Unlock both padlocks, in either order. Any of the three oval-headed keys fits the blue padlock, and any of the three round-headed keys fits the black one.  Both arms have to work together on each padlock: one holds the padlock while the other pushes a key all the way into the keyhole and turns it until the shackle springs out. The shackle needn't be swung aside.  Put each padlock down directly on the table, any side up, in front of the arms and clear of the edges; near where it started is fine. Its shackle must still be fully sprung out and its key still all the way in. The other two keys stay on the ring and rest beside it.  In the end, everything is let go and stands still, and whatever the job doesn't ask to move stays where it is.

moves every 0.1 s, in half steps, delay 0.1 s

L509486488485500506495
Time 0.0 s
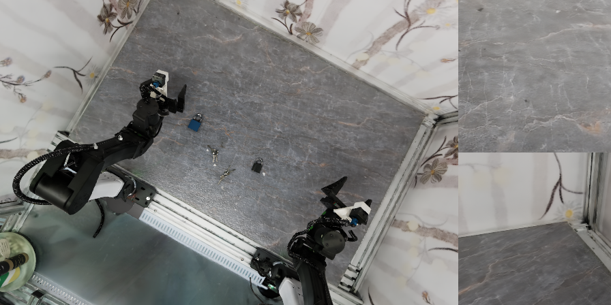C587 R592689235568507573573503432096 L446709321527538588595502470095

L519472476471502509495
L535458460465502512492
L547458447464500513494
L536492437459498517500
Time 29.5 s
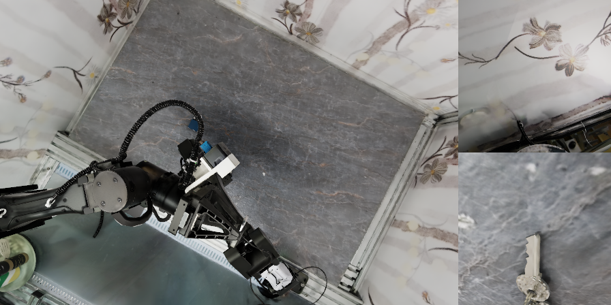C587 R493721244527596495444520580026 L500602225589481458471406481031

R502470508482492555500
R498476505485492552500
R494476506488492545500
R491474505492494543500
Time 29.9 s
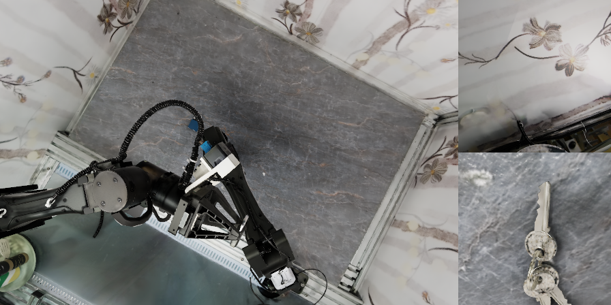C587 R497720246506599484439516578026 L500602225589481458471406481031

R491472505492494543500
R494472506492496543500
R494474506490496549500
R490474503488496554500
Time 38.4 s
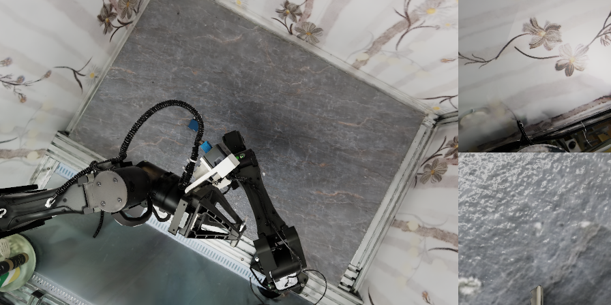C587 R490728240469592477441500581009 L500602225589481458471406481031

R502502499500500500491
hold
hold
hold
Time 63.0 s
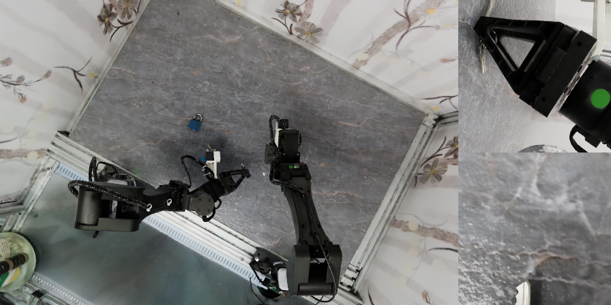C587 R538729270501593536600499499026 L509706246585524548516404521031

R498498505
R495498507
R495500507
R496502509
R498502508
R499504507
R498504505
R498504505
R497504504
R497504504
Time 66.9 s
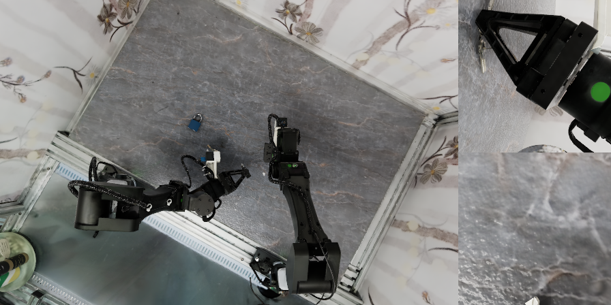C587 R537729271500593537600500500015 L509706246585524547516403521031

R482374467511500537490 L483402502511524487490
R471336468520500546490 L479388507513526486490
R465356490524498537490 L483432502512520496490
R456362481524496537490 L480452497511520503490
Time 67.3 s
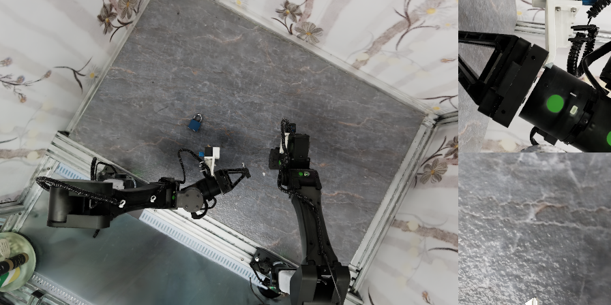C587 R538715264490592537599512496015 L508687247591510540504401514031

R452368469521496539490 L479458495511522508490
R447350453523496542490 L474434498511524503490
R446332447528498544490 L475414500511524499490
R456368465524496535490 L484444495508520502490
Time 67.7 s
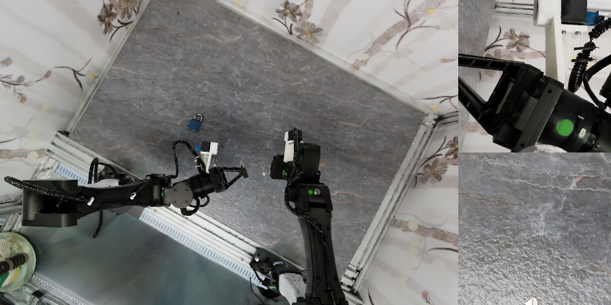C587 R533700256478589541596526495015 L504677248595507532505401509031

R453378460522496536490 L491442491508520502490
R451380452520496537490 L488436491510522501490
R444356439524496539490 L483412493510522497490
R452372458524496532490 L485422494509518495490
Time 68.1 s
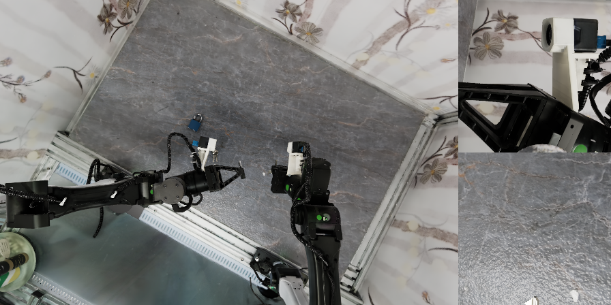C587 R529687248468584543592538494015 L503667248597506524505400505031

R450370454525496534490 L485422490509520495490
R448366451524496535490 L485426490508522498490
R441346437528496539490 L481410490510522497490
R450362454529494532490 L483422489508518493490
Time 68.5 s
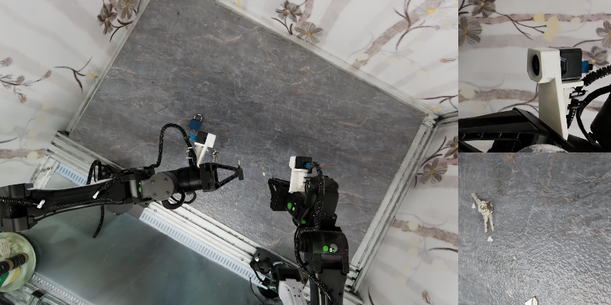C587 R525675239460580546587548492015 L501655248599502516502400501031

R447360449530494534490 L482418483510520493490
R441364441526492536490 L482422483509522495490
R434350429526492540490 L480404484511524494490
R444368444529492532490 L479416486509518491490
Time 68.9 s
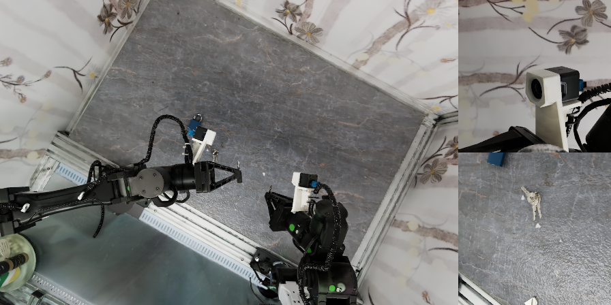C587 R520662230453572550581558492015 L501643247600499507499400497031

R444364439530492534490 L476414481509520491490
R441366434526494536490 L478416476510522493490
R434350424527494542490 L478400476511526492490
R447368440528494535490 L480420479510520493490
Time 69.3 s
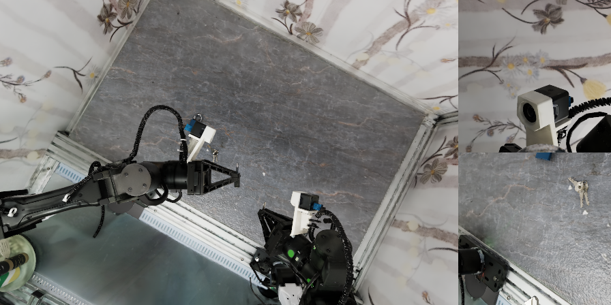C587 R513649222445564554573568495015 L498629245600493498493401493031

R448366437530494538490 L484426475510522493490
R444364435527496542490 L488436470510524497490
R434346429531496549490 L491420462512528493490
R456360449534500541490 L488434470511522492490
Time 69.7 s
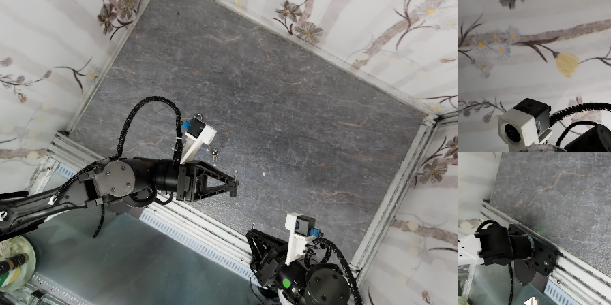C587 R504637211436555554563577497015 L498617241598488486487401489031

R464348458536506546490 L489436463511524492490
R463348477538508552490 L496446454512526493490
R449338482540506560490 L501438443515530490490
R471358493538508552490 L496454454513524491490
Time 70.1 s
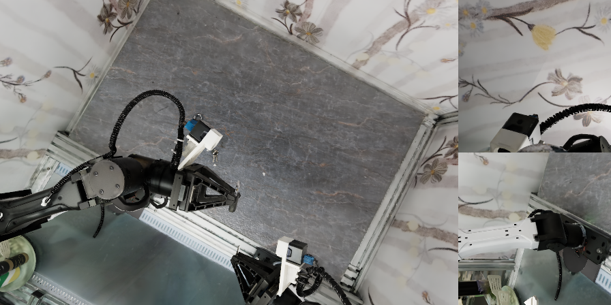C587 R496626205428541556551586502015 L498607236595484474480403485031

R490374507536512549490 L495472457510520493490
R501394515533510544490 L497484465508514493490
R499402510533506539490 L499484469508512493490
R496400505534502538490 L498478471507510492490
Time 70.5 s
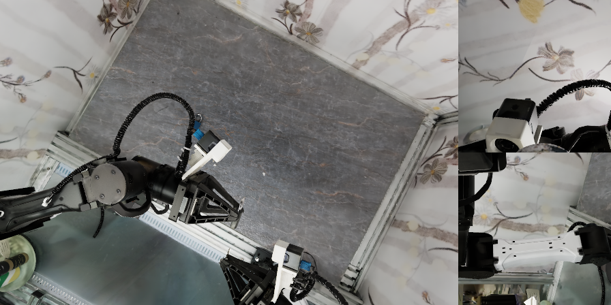C587 R493621208428531562541591501015 L499606230593485465478404484031

R497398499535498536490 L495474478508510489490
R498400496535498536490 L494472476507510487490
R496400493535496536490 L494472476507508487490
R497402490534494534490 L494472476507508487490
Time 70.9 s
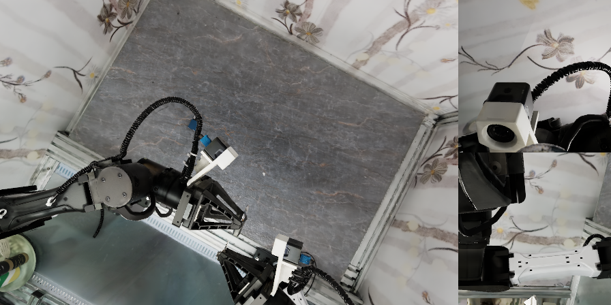C587 R492620211428525564535594502015 L501606228591484461476404483031

R501404486534494529490 L491472484506506490490
R503406480534494525490 L491474491504504491490
R503412476533492523490 L490476494504502491490
R502416474530492522490 L488478495502502492490
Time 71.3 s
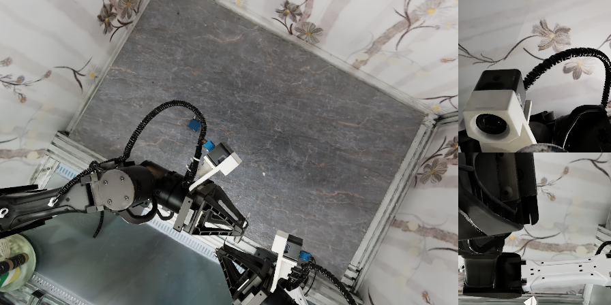C587 R492618213428522566531595503015 L501605226590484459475405483031

R503418476529492520490 L491478496502502492490
R502418474529492520490 L491480496502502492490
R504424478528494519490 L491480496502500495490
R503434480525494516490 L492486498
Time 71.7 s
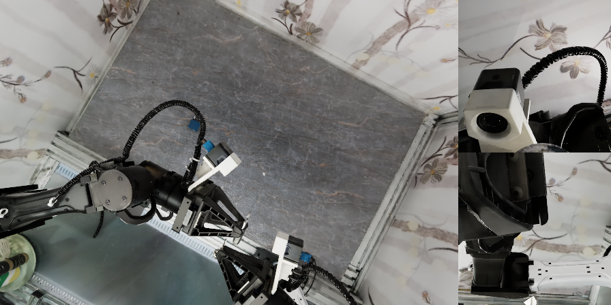C587 R492615212426516566528596508015 L500603225589482458473406482031

R501448490518496513490 L495492498
R498466496513498507490
R496480502506500503490
R499490503
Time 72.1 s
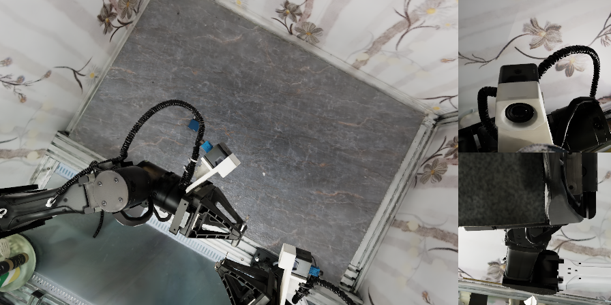C587 R492608209424507565522596516015 L500602225589481458472406482031

R500494504
hold
hold
hold
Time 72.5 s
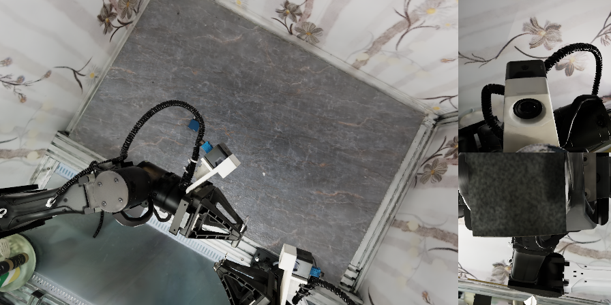C587 R492607210424506565521596517015 L500602225589481458471406482031

R503504501
R503504501
R503504501 L502504504
R503504501 L504504503
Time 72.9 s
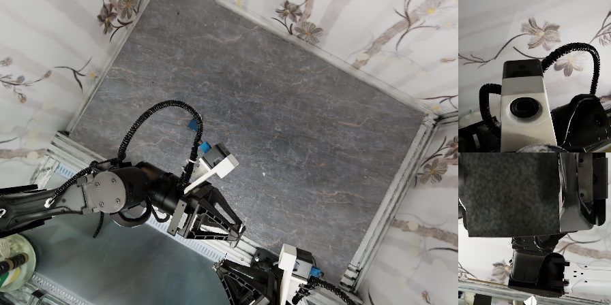C587 R492607210424506565521596517015 L499602225589481458471406482031

R502504499 L503504501
hold
hold
hold
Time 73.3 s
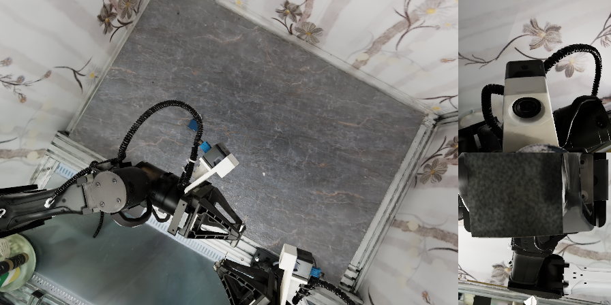C587 R492607210425506565522596517015 L499602225589481458472406482031

R506498506498502501490
R508492514498504501490
R510490518
R506492519
R500500513
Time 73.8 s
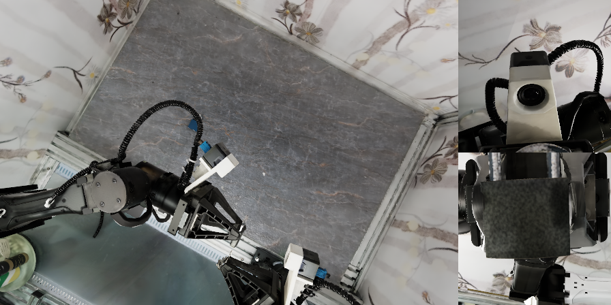C587 R495605212427505569522596516015 L499602225589481458472406482031

R496502509496494502490
R494500506498494501490
R495498503498494501490
R494496501498494501490
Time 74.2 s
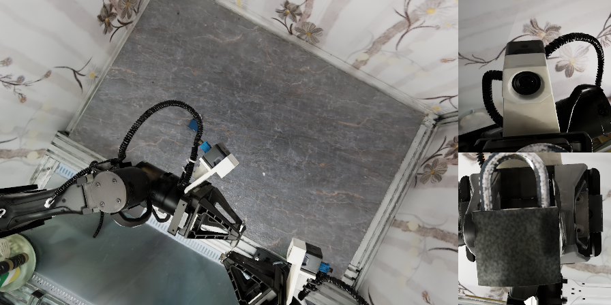C587 R495606214427506569522596515015 L499602225589481458472406482031

R496496500
R496498500
R496502500
R495502498
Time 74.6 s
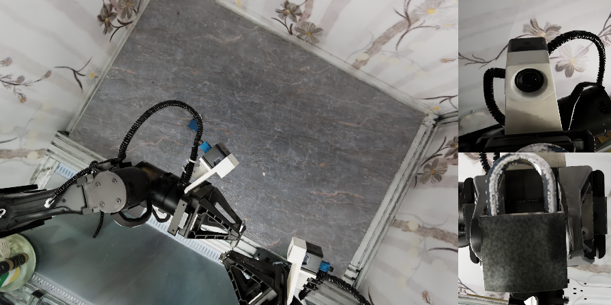C587 R495605214427505568522596516015 L499602225589481458472406482031

R496502500
hold
hold
hold
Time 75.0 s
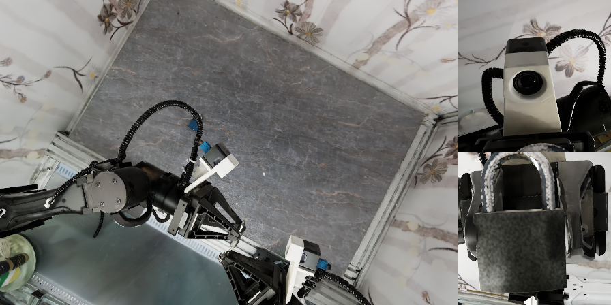C587 R494606214426506567522596516015 L499602225589481458472406482031

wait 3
R503498501
R504498500500498500490
R504498503
hold
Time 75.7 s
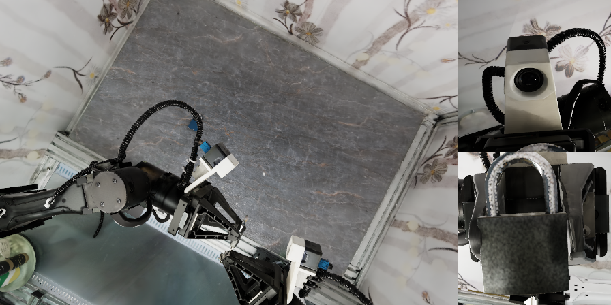C587 R495605214426505567521596516015 L499602225589481458472406482031

R496504502
R496504502
R498504501
hold
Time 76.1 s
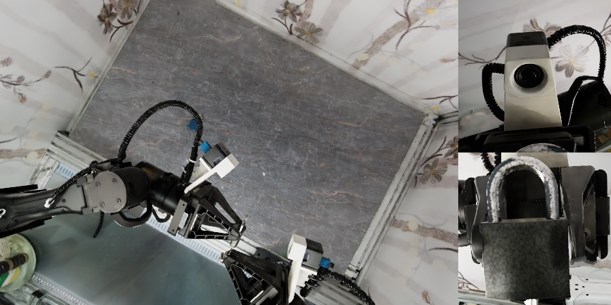C587 R495605215425506566521596516015 L499602225589481458472406482031

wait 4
R499502503500502500490
R499502503
R500502504
R501502506
R502502508
R502502508
R502500508
R504498512
R503496514
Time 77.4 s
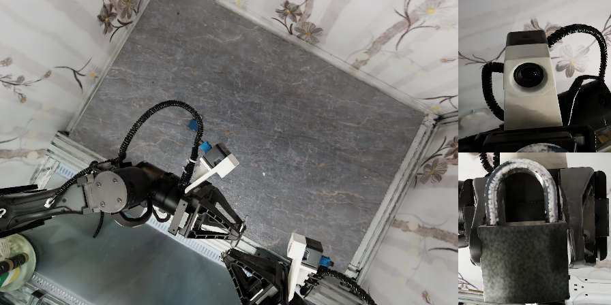C587 R495605215426506567521596515015 L500602225589482458472406482031

R501494511
R499494507
R498496505 L496498497
R498496505 L496498497
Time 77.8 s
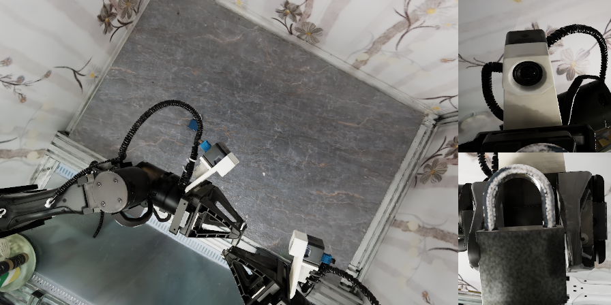C587 R496605216425506566521597515015 L500602226590481459472406482031

R499496507
R499496507
R499496507
R498496505
R497496504
R499496503 L498500496
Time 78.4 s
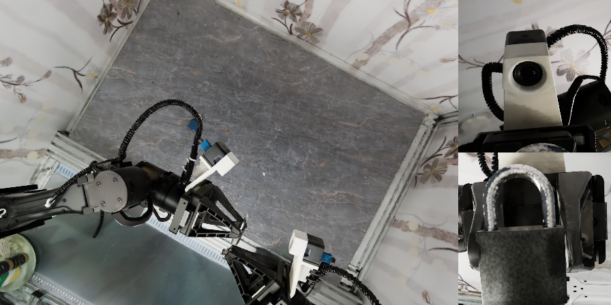C587 R496605216425506566521597515015 L500602226590481460472406481031

R499496503 L498500496
R499496503 L498500496
L498500496
R496502493 L498500496
R495506487 L498500496
R496506488 L498500496
R499506494
R504508500
R508508502
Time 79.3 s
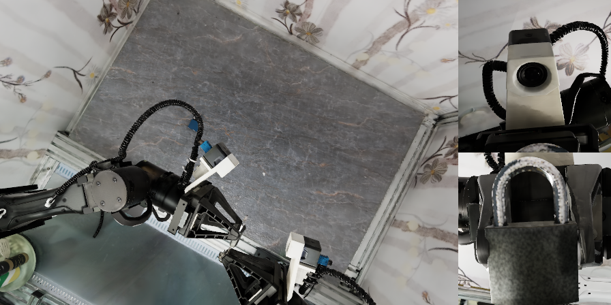C587 R494604215424505565521596516015 L499602225589481458472406482031

R511506503
R510506501
R512506501
R511506499
R511504499
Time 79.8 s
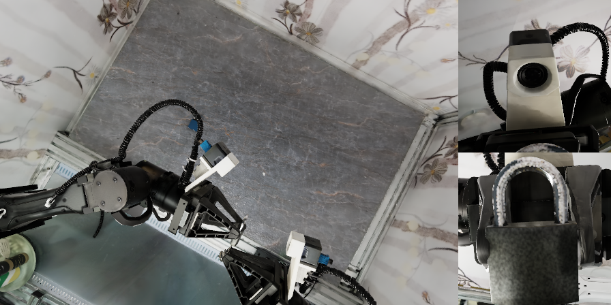C587 R495604215424505565521596516015 L500602226589482459472406482031

R504506500
R499506503
R502506504
R505506504
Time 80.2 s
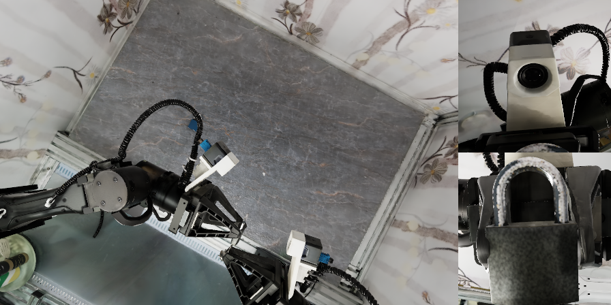C587 R494605216424505565521597516015 L500602226589482459472406482031

R512504505
R515502506
R512502505
R511502503 L498498496
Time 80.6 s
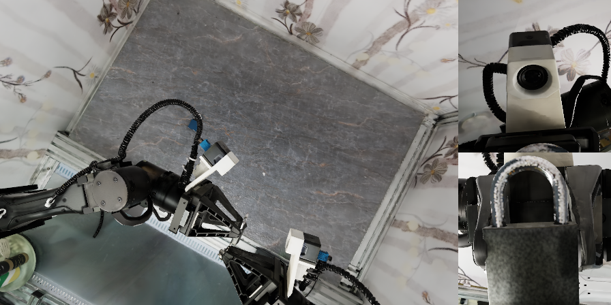C587 R494605216423505564520597516015 L500602226590482460472406482031

R511500503 L497498495
R511500503 L498498496
R511500503 L498498496
R511500503 L498498496
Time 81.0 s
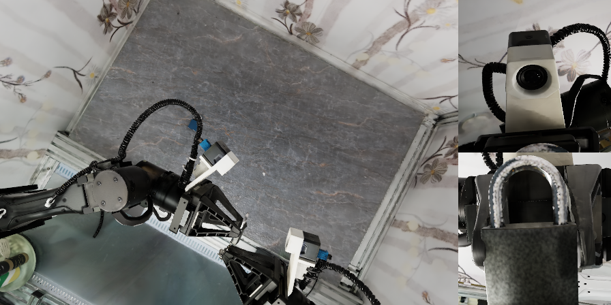C587 R494605216423506564520597516015 L500602226590482460472406482031

R511500503 L498498496
R510500501 L498498496
R510500501 L498498496
R510500501 L498498496
R509502504 L498498496
R507502505 L498498496
R506502506 L498498496
R505500504 L498498496
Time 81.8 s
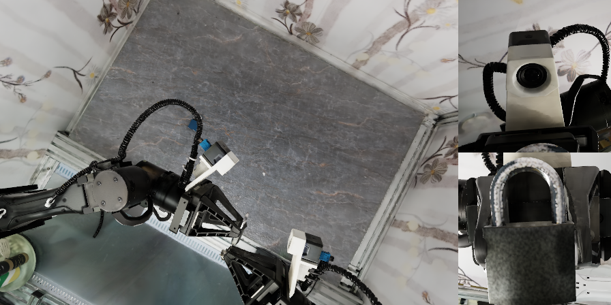C587 R496605216425506566521597515015 L500602226590481460472406482031

hold
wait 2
R504496507499494503490
R507494512498490505490
R506494515499486507490
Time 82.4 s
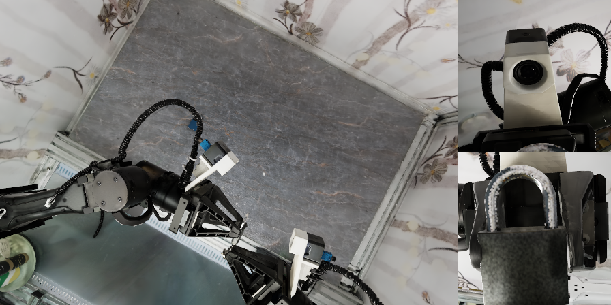C587 R496605217424506564521597515015 L500603227590482461473406482031

R501492511504488512490 L494498494
R499490510508490514490 L493496490503506496490
R497490511499498503490 L493496490503506496490
R497490511488504491490 L493496490501506497490
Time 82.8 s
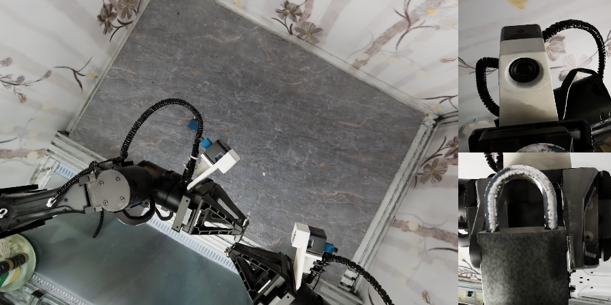C587 R497605217421503561517597517015 L501602227590481461473406482031

R497492511486510483490 L493498490
R500500513489516479490 L496506493
R504512516500524484490 L502516495501504506490
R509516520513530491490 L505518497499502507490
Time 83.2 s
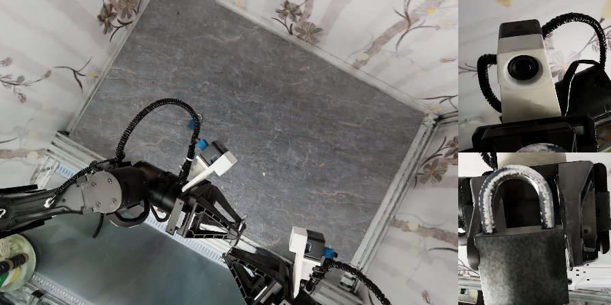C587 R495602216422512561524596512015 L499600226589478459468407481031

R511514524515526503490 L507516501499500507490
R511508528514520513490 L507512505
R511496528509510525490 L506502506
R510490527502504533490 L504498507
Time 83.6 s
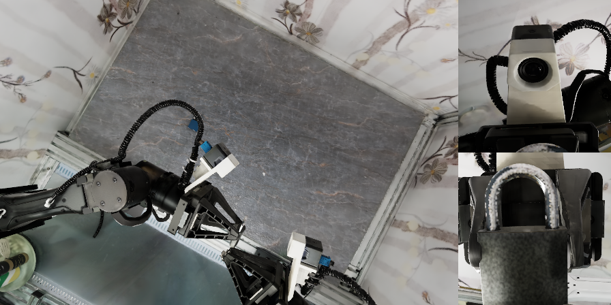C587 R495605215425506566523596517015 L499603225589482458472406482031

R509488525499500519490 L503498505
R507490521497496504490 L501496502
R503492514497500495490 L499496498
R501494511495502491490 L498498496
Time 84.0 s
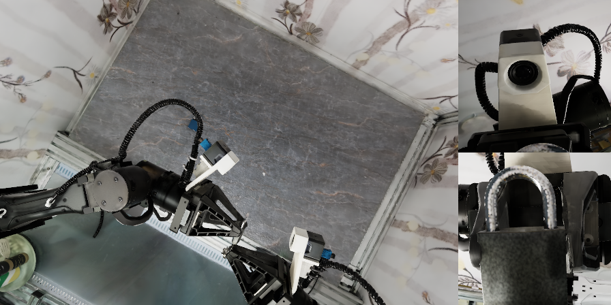C587 R496605217423503564517597516015 L500602226590481460472406482031

R501498511496506493490 L497500495
R503500510498506496490 L497502495
R503500510 L498504496
R504500512 L498504496
